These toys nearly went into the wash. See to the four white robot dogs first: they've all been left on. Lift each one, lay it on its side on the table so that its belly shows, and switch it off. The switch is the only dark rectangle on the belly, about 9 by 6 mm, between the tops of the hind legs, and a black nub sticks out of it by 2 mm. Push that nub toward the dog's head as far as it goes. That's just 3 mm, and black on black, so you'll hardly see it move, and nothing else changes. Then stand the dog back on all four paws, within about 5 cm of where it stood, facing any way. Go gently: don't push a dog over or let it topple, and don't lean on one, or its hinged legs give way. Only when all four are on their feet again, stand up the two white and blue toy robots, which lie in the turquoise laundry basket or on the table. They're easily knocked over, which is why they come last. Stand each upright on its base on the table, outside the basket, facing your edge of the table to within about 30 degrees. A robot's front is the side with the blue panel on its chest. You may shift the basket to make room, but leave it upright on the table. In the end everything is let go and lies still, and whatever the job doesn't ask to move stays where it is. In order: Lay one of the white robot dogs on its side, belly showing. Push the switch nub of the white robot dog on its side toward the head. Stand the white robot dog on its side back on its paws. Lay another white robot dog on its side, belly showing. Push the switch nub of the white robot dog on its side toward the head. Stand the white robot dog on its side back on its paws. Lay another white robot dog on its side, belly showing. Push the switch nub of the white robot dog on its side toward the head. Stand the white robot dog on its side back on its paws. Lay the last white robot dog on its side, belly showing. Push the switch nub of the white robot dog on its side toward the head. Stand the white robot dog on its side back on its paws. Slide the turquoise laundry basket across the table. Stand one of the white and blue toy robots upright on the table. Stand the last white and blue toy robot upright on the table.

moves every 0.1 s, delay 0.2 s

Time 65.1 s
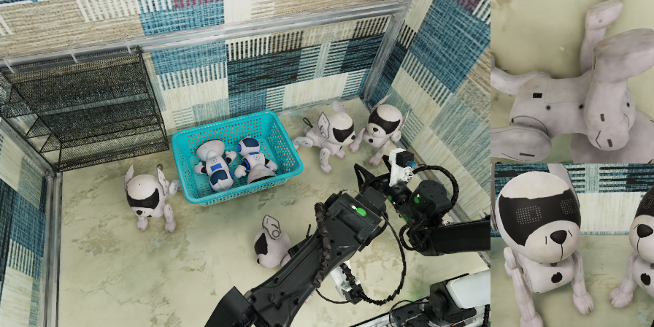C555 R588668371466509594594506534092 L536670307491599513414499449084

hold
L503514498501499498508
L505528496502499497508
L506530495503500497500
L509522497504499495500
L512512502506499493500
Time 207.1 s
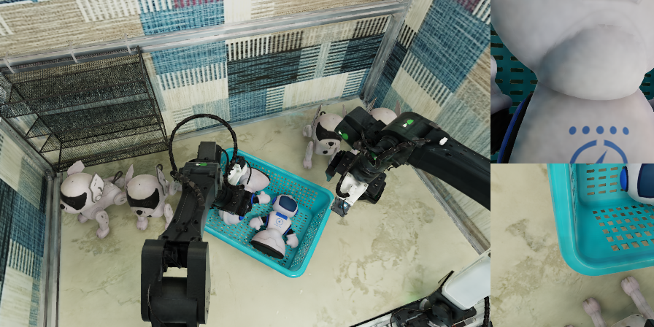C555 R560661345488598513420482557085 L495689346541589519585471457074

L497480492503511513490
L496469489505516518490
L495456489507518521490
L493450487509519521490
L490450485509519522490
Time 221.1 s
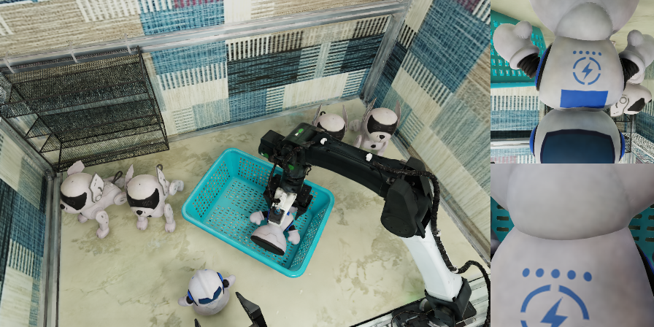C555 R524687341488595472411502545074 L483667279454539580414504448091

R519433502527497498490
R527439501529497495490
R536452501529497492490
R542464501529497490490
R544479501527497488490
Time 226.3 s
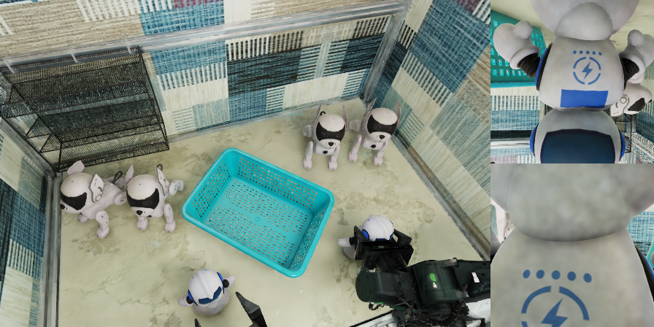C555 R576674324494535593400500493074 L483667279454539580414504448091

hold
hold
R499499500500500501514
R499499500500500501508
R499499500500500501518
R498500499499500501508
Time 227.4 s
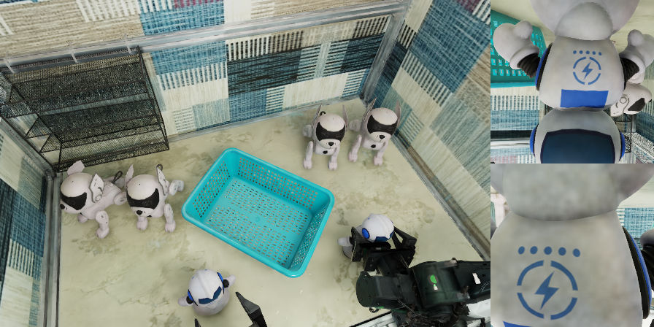C555 R576672322493535594400499493091 L483667279454539580414504448091

R513492484500504498500
R513491484500503498500
R513494486499503498500
R512496489499503497500
R512499492498504497500
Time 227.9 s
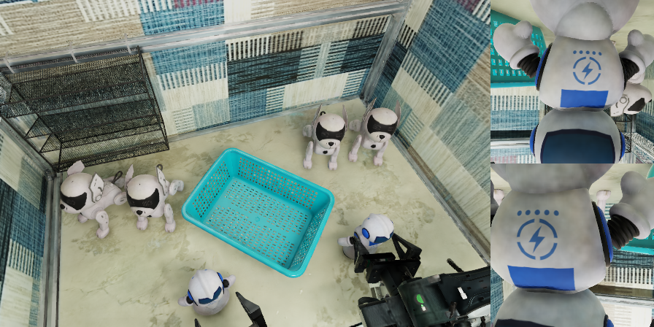C555 R575669315491534594400498491091 L483667279454539580414504448091

R512500492497504496500
R511501492497504495500
R511501492497504494500
R511502492497504494500
R512502494497504494500
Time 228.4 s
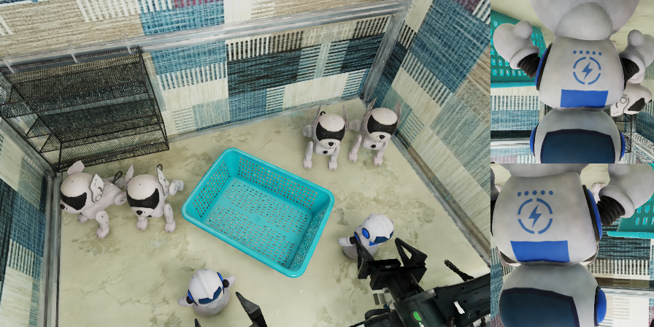C555 R574666311489532594401495490091 L483667279454539580414504448091

R512503496497504494500
R512504499498504493500
R511504499498504493500
R510504500498504493500
R510505500498504493500
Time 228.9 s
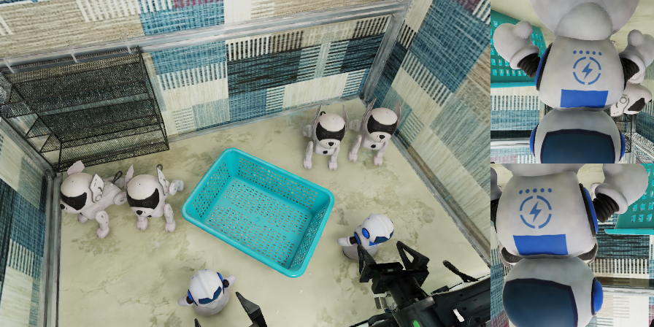C555 R575666310489533594401494491091 L483667279454539580414504448091

R509504500498503494500
R506503500499502495500
R504501500499501497500
R502501500
hold
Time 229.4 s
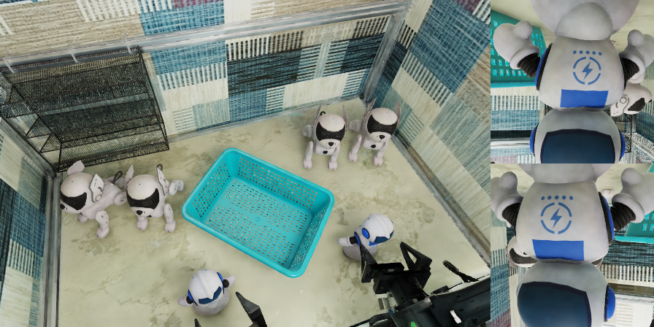C555 R577667310494535593400499494091 L483667279454539580414504448091

hold
hold
hold
hold
hold
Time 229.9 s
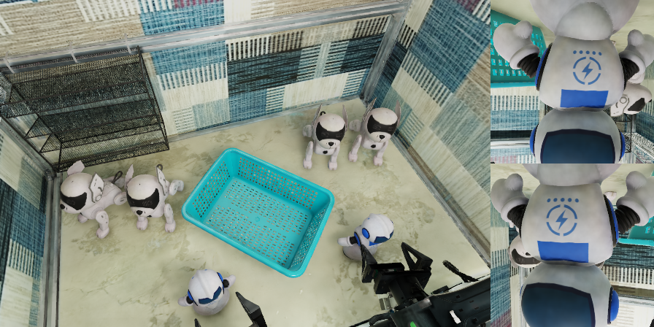C555 R577667309495536593400500494091 L483667279454539580414504448091

hold
hold
hold
hold
hold
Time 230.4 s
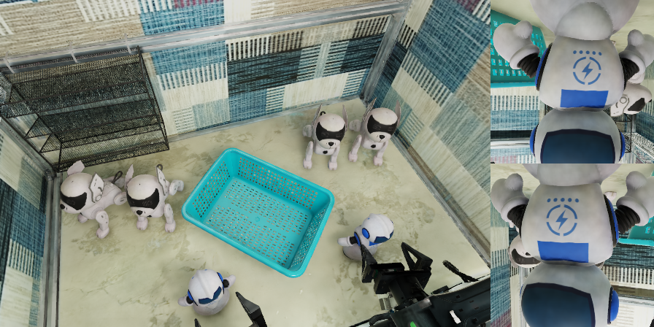C555 R577667309495536593400500494091 L483667279454539580414504448091

hold
hold
hold
hold
hold
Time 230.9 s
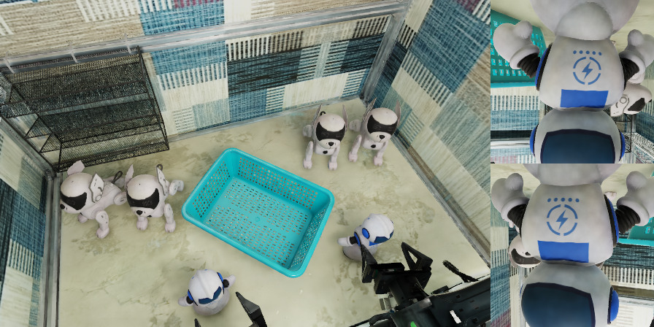C555 R577667309495536593400501494091 L483667279454539580414504448091

done
